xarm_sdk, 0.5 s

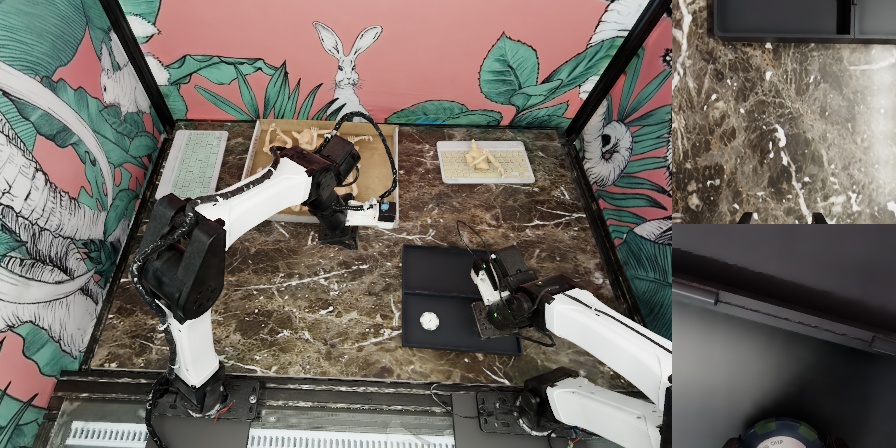R 167 -242 22, 17 3 -99, 22 -98 1, 38. L 298 38 118, -3 -41 -91, -100 3 2, 27. Camera -119 46 831, 54 3 -84, 5 -100 -1
right.set_servo_cartesian([166.9, -241.8, 22.4, 179.7, -9.8, 12.9])
right.set_gripper_position(351)
left.set_servo_cartesian([297.9, 37.5, 118.3, 179.0, -24.3, -91.4])
left.set_gripper_position(251)

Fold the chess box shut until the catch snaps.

right.set_servo_cartesian([164.4, -242.9, 44.7, 179.8, -9.8, 12.5])
right.set_gripper_position(474)
left.set_servo_cartesian([317.8, 4.1, 113.7, 179.1, -24.4, -91.4])
left.set_gripper_position(255)
